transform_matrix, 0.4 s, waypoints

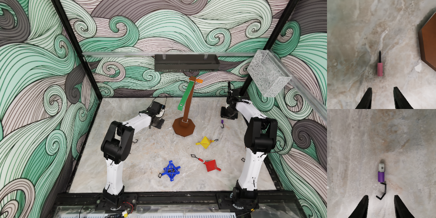R 478 -356 80, 30 -10 -95, -27 -96 1, 38. L 448 101 60, 47 -18 -86, -46 -88 -6, 34. Camera -135 75 876, 65 -1 -76, -1 -100 1
right matrix: 0.915 -0.273 0.298 0.478 -0.255 -0.962 -0.097 -0.356 0.313 0.012 -0.950 0.080; gripper: 0.038
left matrix: 0.750 -0.462 0.473 0.448 -0.428 -0.885 -0.184 0.101 0.504 -0.065 -0.861 0.060; gripper: 0.034

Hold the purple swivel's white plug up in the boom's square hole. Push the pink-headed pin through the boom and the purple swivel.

right matrix: 0.921 -0.305 0.241 0.476 -0.296 -0.952 -0.075 -0.357 0.253 -0.002 -0.968 0.068; gripper: 0.037
left matrix: 0.738 -0.466 0.488 0.447 -0.451 -0.879 -0.156 0.103 0.501 -0.105 -0.859 0.063; gripper: 0.033
